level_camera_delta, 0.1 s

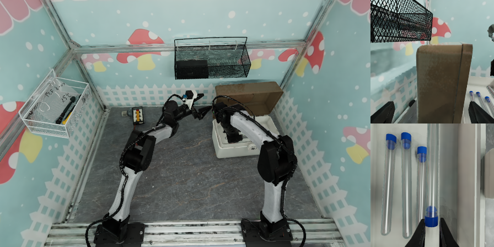R 255 747 503, 44 88 18, 8 17 -98, 14. L 98 636 646, 91 -20 37, 39 4 -92, 90. Camera 884, 0 78 62, 100 1 0

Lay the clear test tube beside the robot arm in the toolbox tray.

R507514499496500495486 L502498498502502500501
